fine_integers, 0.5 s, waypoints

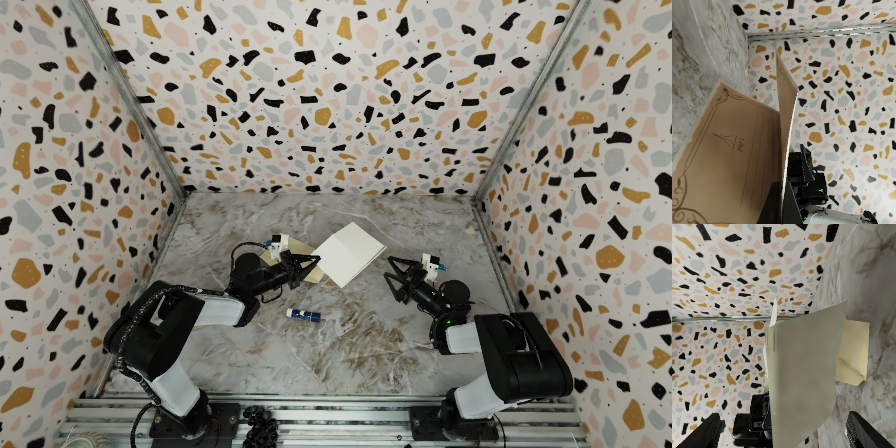R 337 -168 156, 70 72 -2, -2 -1 -100, 79. L 352 33 174, 48 -88 -3, -2 -5 100, 1. Camera -85 -14 871, 63 -1 -78, 1 -100 1
33691,-16834,15631,-14988,6232,-5895,7941,35169,3336,17362,15763,3624,4172,138

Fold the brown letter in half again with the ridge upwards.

33974,-16834,15925,-14908,6179,-5971,7956,35240,3420,17357,15816,3503,4245,0
